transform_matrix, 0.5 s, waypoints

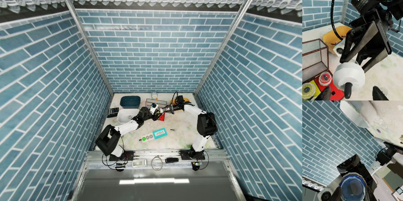R 343 -67 197, -10 98 -19, -71 -21 -67, 31. L 317 -25 199, 46 -84 -27, -81 -53 26, 54. Camera -107 61 891, 63 -1 -77, -1 -100 1
right matrix: 0.695 -0.712 -0.102 0.343 -0.068 -0.207 0.976 -0.067 -0.716 -0.672 -0.192 0.197; gripper: 0.031
left matrix: 0.365 -0.809 0.461 0.317 -0.102 -0.527 -0.844 -0.025 0.926 0.261 -0.275 0.199; gripper: 0.054

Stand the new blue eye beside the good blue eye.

right matrix: 0.837 -0.532 -0.127 0.350 -0.081 -0.350 0.933 -0.062 -0.541 -0.771 -0.336 0.207; gripper: 0.019
left matrix: 0.369 -0.684 0.630 0.302 -0.016 -0.682 -0.731 0.049 0.929 0.259 -0.262 0.214; gripper: 0.056
